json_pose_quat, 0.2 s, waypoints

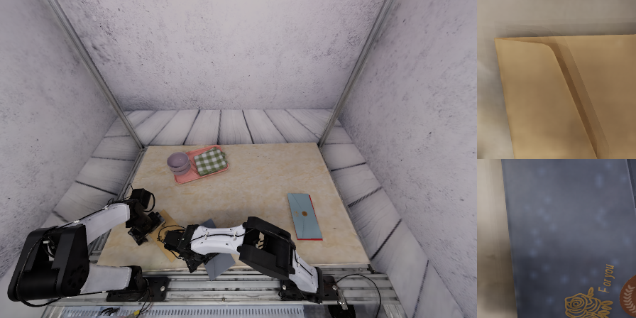R 104 80 17, 3 -2 -100, 53 -84 3, 76. L 202 316 17, 1 -3 -100, 75 -66 2, 72. Camera -61 -59 802, 66 0 -75, 0 -100 -1
{"right": {"position": [0.104, 0.080, 0.017], "rotation": [0.014, 0.960, 0.279, 0.013], "gripper": 0.076}, "left": {"position": [0.202, 0.316, 0.017], "rotation": [0.015, 0.911, 0.412, -0.003], "gripper": 0.072}}

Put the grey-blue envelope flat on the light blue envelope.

{"right": {"position": [0.103, 0.073, 0.008], "rotation": [0.025, 0.960, 0.278, 0.005], "gripper": 0.071}, "left": {"position": [0.207, 0.317, 0.012], "rotation": [0.017, 0.910, 0.413, 0.002], "gripper": 0.073}}
